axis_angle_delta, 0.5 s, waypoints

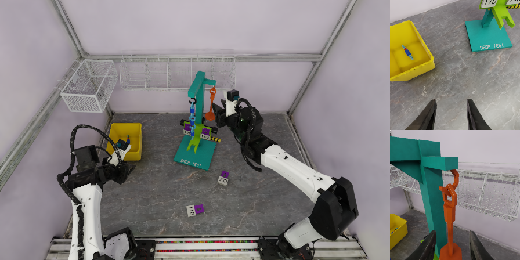R 449 -47 367, 90 44 -2, 44 -90 0, 41. L 267 315 204, 64 -31 -71, -45 -90 -1, 40. Camera -102 56 877, 63 -1 -77, -1 -100 1

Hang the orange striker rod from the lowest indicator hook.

right position: -0.3 0.2 1.2; rotation: 0.57 -0.82 0.03 1.8; gripper: 4.2
left position: 0.0 0.0 0.0; gripper: 4.0
